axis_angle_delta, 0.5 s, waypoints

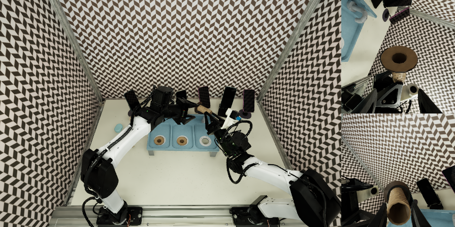R 359 -102 299, 89 41 21, 45 -70 -55, 29. L 362 -34 320, 30 -88 -36, 43 -21 88, 55. Camera -117 67 892, 63 1 -78, 0 -100 -1

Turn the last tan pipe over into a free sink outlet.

right position: -0.1 0.0 0.4; rotation: 0.54 -0.82 0.21 0.9; gripper: 1.0
left position: 2.1 -4.2 -1.3; rotation: -0.15 -0.71 -0.69 1.6; gripper: 5.4
